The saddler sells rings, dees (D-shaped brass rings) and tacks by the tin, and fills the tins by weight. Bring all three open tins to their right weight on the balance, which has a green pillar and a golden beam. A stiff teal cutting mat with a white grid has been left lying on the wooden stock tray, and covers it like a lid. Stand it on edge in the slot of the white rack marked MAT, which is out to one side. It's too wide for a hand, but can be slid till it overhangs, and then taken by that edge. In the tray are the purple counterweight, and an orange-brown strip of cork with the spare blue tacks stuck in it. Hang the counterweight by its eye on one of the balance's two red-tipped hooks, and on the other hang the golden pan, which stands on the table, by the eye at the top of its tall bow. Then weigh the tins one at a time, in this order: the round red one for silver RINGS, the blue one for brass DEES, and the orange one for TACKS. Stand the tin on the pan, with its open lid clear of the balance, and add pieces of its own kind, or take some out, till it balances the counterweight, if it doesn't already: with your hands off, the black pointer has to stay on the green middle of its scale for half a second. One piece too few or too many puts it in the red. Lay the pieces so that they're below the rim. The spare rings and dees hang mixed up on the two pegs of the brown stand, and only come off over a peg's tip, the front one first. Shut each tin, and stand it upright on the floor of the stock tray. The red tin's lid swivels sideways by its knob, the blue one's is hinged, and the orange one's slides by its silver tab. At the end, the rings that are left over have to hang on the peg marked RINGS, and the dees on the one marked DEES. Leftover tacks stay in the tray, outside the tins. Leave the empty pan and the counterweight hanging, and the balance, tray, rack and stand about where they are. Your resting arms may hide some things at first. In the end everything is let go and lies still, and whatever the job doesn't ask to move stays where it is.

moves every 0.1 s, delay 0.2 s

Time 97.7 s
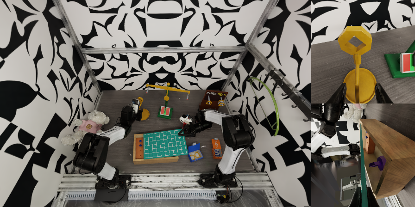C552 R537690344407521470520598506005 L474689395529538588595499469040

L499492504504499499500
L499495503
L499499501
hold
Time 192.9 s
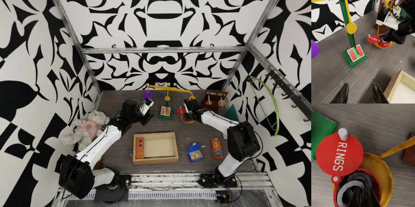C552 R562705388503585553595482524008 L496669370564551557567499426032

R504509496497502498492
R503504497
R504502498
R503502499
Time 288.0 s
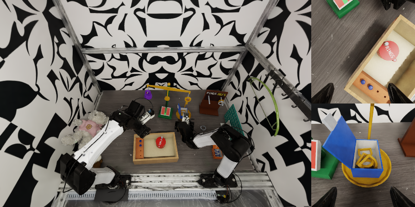C552 R553709383510542590600496491077 L486679349534590528565499424078

R507496504502503500500
R507496504502503500500
R507496503502503500500
R506497503
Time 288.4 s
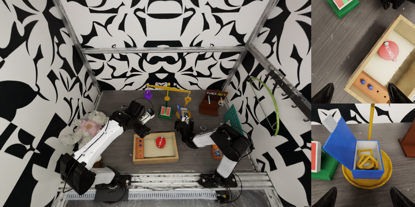C552 R553709383510541590599496491077 L486679349534590528565499424078

R504498501
R502499501
hold
hold
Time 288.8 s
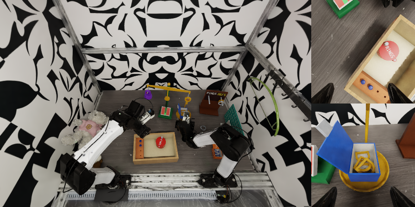C552 R554708384512540591599497488077 L486679349534590528565499424078

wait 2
R501503507
R502505514
R501505514
R498504514
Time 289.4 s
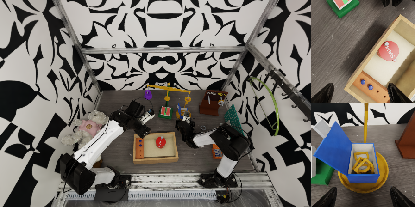C552 R555709385514540591599496486077 L486679349534590528565499424078

R495503512
R495503512500497501500
R495503508
R495502507500497501500
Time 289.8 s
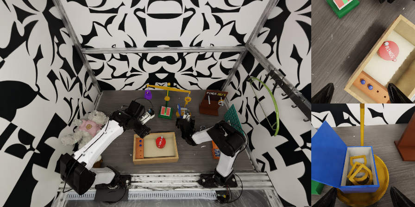C552 R557711390515540591599496485077 L486679349534590528565499424078

R495503507500497501500
R496503509
R496503508
R496503507
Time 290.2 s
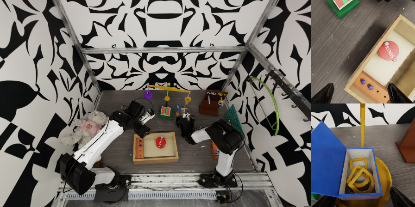C552 R557712392515539591599496485077 L486679349534590528565499424078

R495501505499497501500
R494501503499497501500
R494501501
R495502500
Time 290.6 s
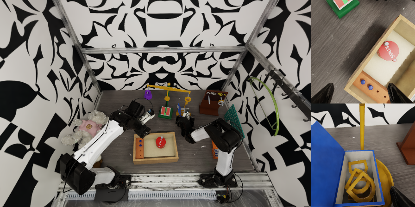C552 R557712394515539591599497485077 L486679349534590528565499424078

R496503499
R496503499
R496502499
R498502499
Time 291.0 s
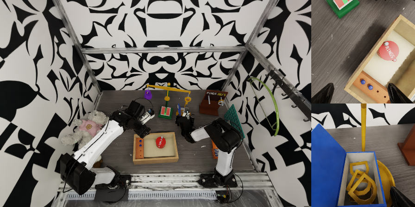C552 R556712394514539591599498486077 L486679349534590528565499424078

R499502499
hold
hold
R500501499500500499467
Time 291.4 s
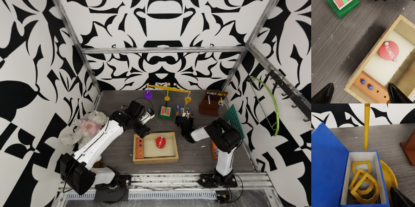C552 R556712394512540591599498487077 L486679349534590528565499424078

R500501499500500499467
R500501499500500500482
R501500499500501500491
R501500500500501500491
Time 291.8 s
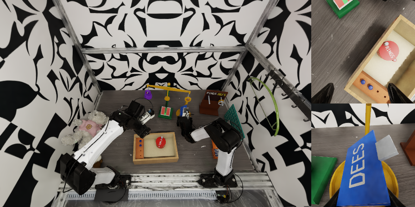C552 R555712394512540591599497488054 L486679349534590528565499424078

R501500500500501500491
R501500500
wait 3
R501493500
R501486500
R500477500
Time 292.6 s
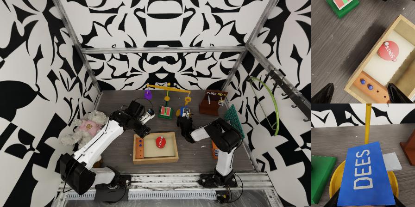C552 R556713394513541591599496487054 L486679349534590528565499424078

R500468501
R498460502503500503490
R498458503504500503490
R498466502503500502490
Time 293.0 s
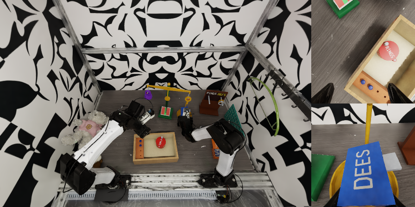C552 R556709393514543589599494487054 L486679349534590528565499424078

R498472503504500503490
R497470498506500504490
R497466493508500505490
R499466481508500506490
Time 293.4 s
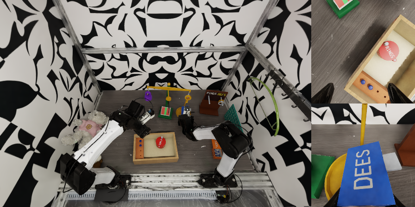C552 R557708392515546588599491488054 L486679349534590528565499424078

R501469471508501505490
R503474466507501505490
R504477465507502504490
R505480465506501505490
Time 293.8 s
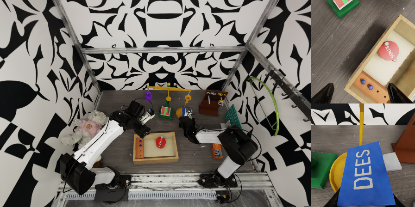C552 R557704383513545588599492489054 L486679349534590528565499424078

R503483463505501505490
R502488462503500506490
R502493461502499505490
R503496466502500505490
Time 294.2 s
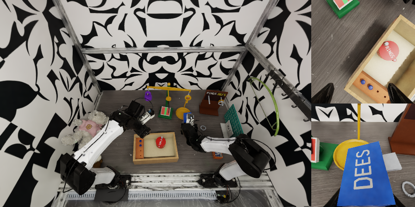C552 R558703370510546588599493492054 L486679349534590528565499424078

R505501466502500504490
R505504465501500505490
R505504467502500505490
R505506468501499505490
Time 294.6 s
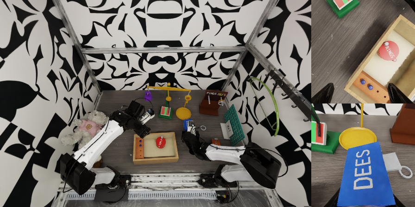C552 R558706358505549587600494498054 L486679349534590528565499424078

R505508469501500505490
R506509470500500504490
R506511482502502504490
R506512494503504504490
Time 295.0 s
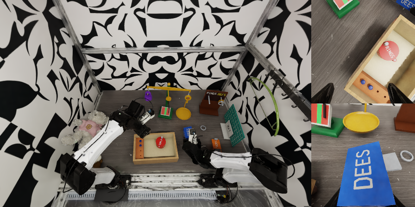C552 R558712346499553585600495504054 L486679349534590528565499424078

R505511501505505504490
R500507504506503505490
R496498506508503507490
R494494507508503508490
